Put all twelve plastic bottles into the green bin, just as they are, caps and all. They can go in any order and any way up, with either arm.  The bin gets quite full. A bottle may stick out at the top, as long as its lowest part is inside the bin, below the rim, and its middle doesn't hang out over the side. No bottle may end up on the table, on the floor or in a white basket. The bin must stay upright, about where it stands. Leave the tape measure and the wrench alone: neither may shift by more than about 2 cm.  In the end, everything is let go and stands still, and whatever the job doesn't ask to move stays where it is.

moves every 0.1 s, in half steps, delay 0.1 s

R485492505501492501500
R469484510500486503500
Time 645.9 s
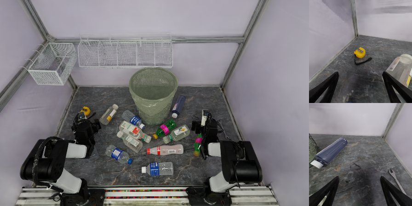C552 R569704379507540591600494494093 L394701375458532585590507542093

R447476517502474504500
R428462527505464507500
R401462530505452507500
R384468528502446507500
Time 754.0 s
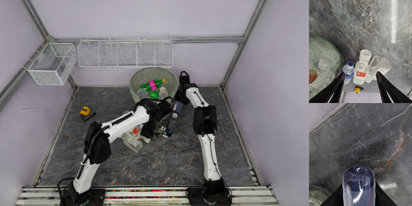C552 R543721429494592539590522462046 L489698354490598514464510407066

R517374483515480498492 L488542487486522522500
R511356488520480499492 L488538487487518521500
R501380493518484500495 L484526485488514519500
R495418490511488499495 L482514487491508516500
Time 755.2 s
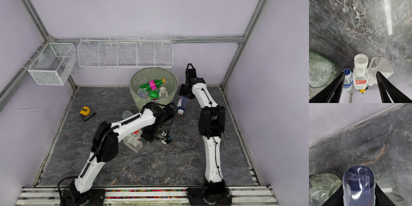C552 R546701426490588546593524474044 L488706352480598508452498412066

R499512499
R499512499
R500510500
R499510501
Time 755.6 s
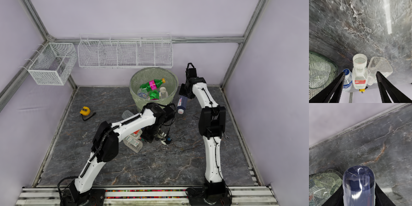C552 R546701426490588546593524474044 L488706352479597508452497412066

R499510501
R500510500
R501508501
R501508501
R499508501
R500486497503494497500 L498514506501502499495
R501466496505490497500 L494528510501502499495
R502430489512482495500 L490542515501504499500
R502396486518478495500 L490544520501506496500
R503350479529472494500 L493542523502506494500
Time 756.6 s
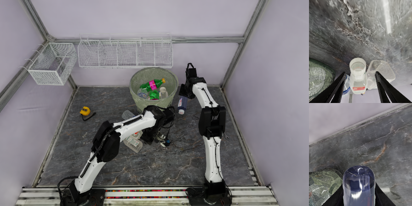C552 R546700425489588546595523479044 L487712351477597507451495413061

R503316473536466492500 L493538526505504494500
R499306467541464490500 L499528523505504494500
R492312464542462489500 L500522518505504494500
R479326460540462488500 L501510517504502496500
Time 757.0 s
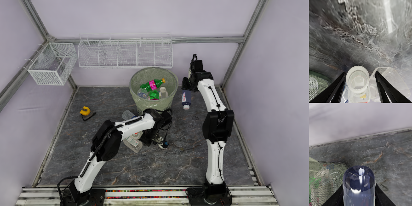C552 R546677423484580557597522497044 L485718352478597507450495413061

R469332459542460486500 L498506514
R452332458543460485500 L498500514503502497495
R439330454546460485500 L497500513501502499495
R418334451549460484500 L494500510501502499492
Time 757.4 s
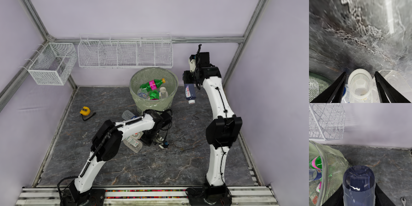C552 R542655418477570567597515517044 L486720353479597508450497414058

R411340450550462483500 L492500509501502499492
R407350455551466484500 L493500507501500499492
R408354462553472485500 L498496506501500499492
R408366472553478488500 L502492504501500499492
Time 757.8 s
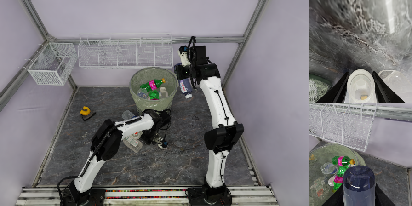C552 R527636412467558574592502539044 L485721354479597508450497414047

R410370481553482491500 L504492501501500499492
R412384491549488496500 L504492501501500499492
R412398502545492500500 L504492501501500499492
R415440521534498504500 L504492501501500499492
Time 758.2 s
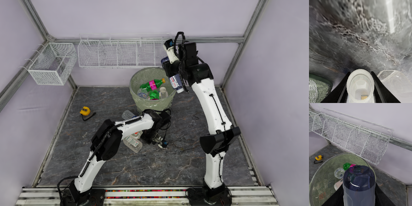C552 R512623408460546579587491549044 L485721354479597508450497414041

R416486538520502504500 L504492501501500499495
R425532546506506505500 L508480499503498497506
R435550546496508507500 L513468498505496497500
R449572540486510509500 L515446495507488495500
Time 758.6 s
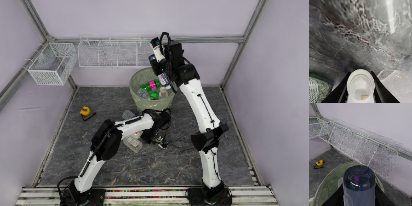C552 R497620411456538582584485552044 L485720355480598509449497414040

R458580535479512511500 L514430491510482495500
R470592524474512511500 L511416488511474491500
R476598518469514510500 L506410487513470488500
R483596507469512508500 L498420487512468489500
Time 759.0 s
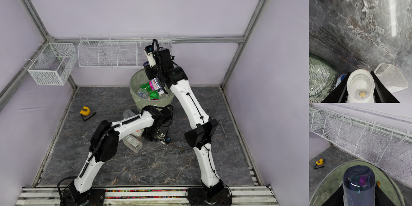C552 R490637416459548577587494550044 L488711355483598512456504410040

R486592504471512506500 L494432492509468490500
R488590495473510506500 L495458493505476494500
R490584494476510506500 L495480493503484497500
R490572491485508505500 L497492495500490500500
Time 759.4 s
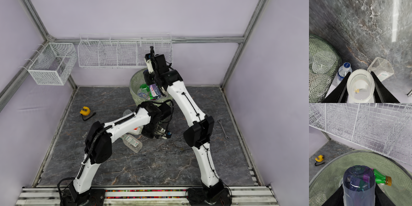C552 R489654416462561570589503546044 L488701355487598516467511406040

R490528491496506507500 L498494493
R488496492506504511500 L500494494
R490466494515504513500 L501496496
R490454494516502512500 L503496497
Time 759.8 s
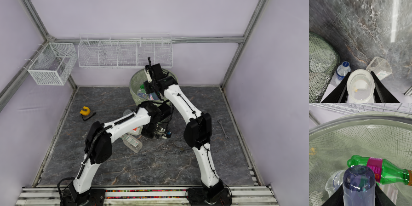C552 R489670414466570563590506543044 L487701354486598515470510405040

R489454498515502510500 L501496499
R489456501513502509528 L501496499
R490458502512502508528
R493458502512502508517
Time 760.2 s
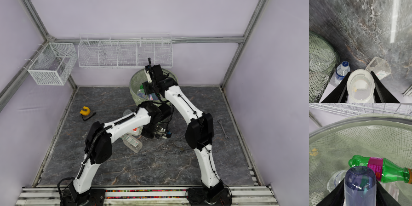C552 R488669414464568564590507543063 L487701354486598515471510405040

R496460502510502506500
R499464501510502506500
R500470500509502505500
R506470490503502503500
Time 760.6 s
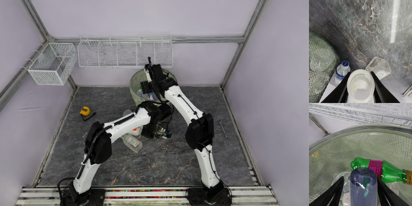C552 R487667414463566566590507543071 L487701354486598515471510405040

R513472479
R525468463493500496500
R535464445487500494500
R548458428481500491500
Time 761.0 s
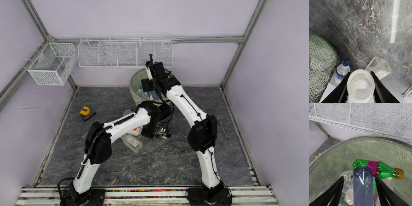C552 R488660412462562569590508542071 L487700354486598515471511405040

R556452416480500490500
R560452414480500490500
R560458414480500490500
R555476426480500490500
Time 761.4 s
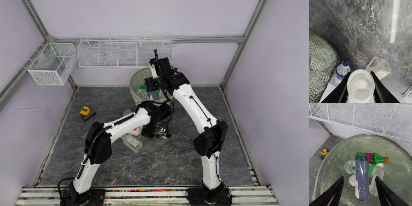C552 R495648400464566566590508542071 L487700354486598515471511405040

R546492436478500489500
R532510458480500490500
R521520476483500493500
R515526486485500492500
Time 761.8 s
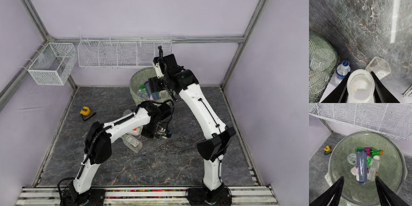C552 R500641392465569563591508542071 L487700354486598515471511405040

R514526491487500494500
R512522495490500496500
R511518496490500496500
R508516499493500496500
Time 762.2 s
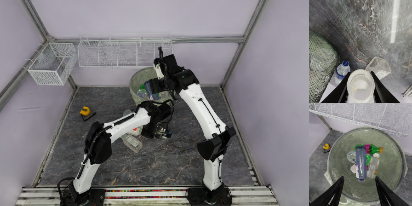C552 R501643391466572561591508541071 L487700354486598515471511405040

R506512500
R499516501
R497516503
R496514504
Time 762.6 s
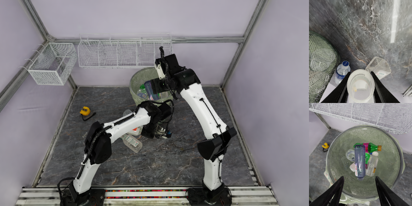C552 R502643390467573560591508541071 L487700354486598515471511405040

R496514504
R496512504
R497508503
R499504501
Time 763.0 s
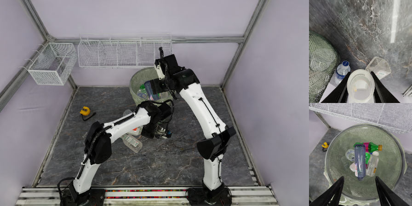C552 R502644390467573559591508541071 L487700354486598515471511405040

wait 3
R521500500497504500500
R542498497494508500500
R576500487492514501500
R600498474489516501500
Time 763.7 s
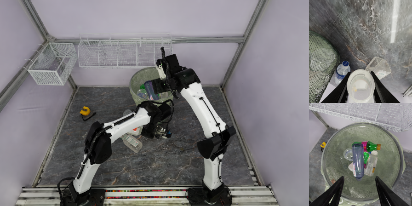C552 R505646391469575558592508538071 L487700354486598515471511405040

R616494451487520499500 L496486502502492494500
R621480436492520501500 L492472503506484487500
R617488419493520499500 L485448505510470477500
R611502411493518496500 L482434505512460468500
